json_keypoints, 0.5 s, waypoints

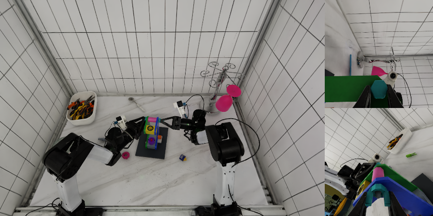R 403 -66 168, 17 99 1, 61 -9 -79, 33. L 407 39 169, 79 -61 1, -2 -1 100, 23. Camera -126 -65 893, 65 0 -76, 0 -100 -1
{"right": {"points": [382.7, -184.8, 166.7, 386.8, -64.1, 189.3, 418.8, -68.9, 147.6]}, "left": {"points": [311.8, 111.7, 167.9, 406.8, 38.7, 190.5, 407.6, 39.0, 148.0]}}

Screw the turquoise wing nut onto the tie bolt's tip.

{"right": {"points": [383.5, -181.9, 166.9, 406.2, -64.1, 177.5, 398.2, -62.6, 159.2]}, "left": {"points": [308.2, 101.6, 170.6, 398.0, 22.3, 183.2, 398.6, 22.3, 163.2]}}
